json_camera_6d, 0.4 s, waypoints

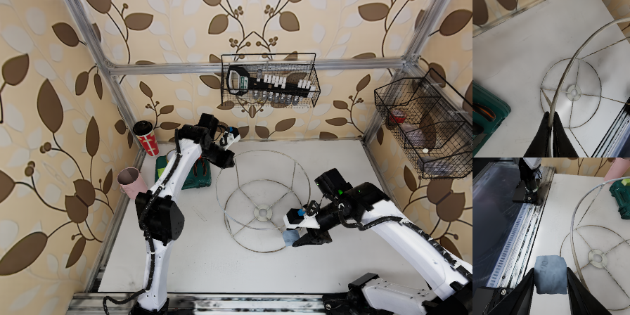R 167 227 685, -68 58 45, -18 -72 67, 43. L -20 24 882, 53 38 76, 70 31 -64, 4. Camera 879, -4 -66 -75
{"right": {"position": [0.167, 0.227, 0.685], "rotation": [-0.710, -0.377, -0.595, -0.176, -0.723, 0.668], "gripper": 0.043}, "left": {"position": [-0.020, 0.024, 0.882], "rotation": [0.481, -0.871, 0.099, 0.701, 0.314, -0.640], "gripper": 0.004}}

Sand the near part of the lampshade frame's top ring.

{"right": {"position": [0.192, 0.199, 0.693], "rotation": [-0.646, -0.201, -0.737, -0.381, -0.751, 0.539], "gripper": 0.000}, "left": {"position": [-0.016, 0.028, 0.883], "rotation": [0.471, -0.874, 0.122, 0.706, 0.290, -0.646], "gripper": 0.000}}
